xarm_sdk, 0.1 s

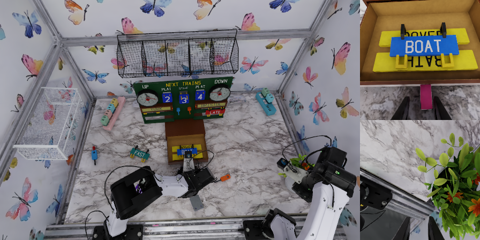R 114 -398 188, 16 -18 -97, 62 -75 24, 25. L 272 8 19, 74 3 -67, 3 -100 -2, 30. Camera -89 36 945, 57 0 -82, -3 -100 -2
right.set_servo_cartesian([113.9, -398.5, 188.0, 166.1, -0.2, 39.9])
right.set_gripper_position(224)
left.set_servo_cartesian([271.8, 8.0, 19.5, -178.5, -47.7, 0.4])
left.set_gripper_position(270)

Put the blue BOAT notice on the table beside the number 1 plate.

right.set_servo_cartesian([114.0, -398.8, 188.0, 166.1, -0.2, 39.9])
right.set_gripper_position(232)
left.set_servo_cartesian([263.0, 4.8, 39.3, -179.3, -49.7, 1.6])
left.set_gripper_position(272)
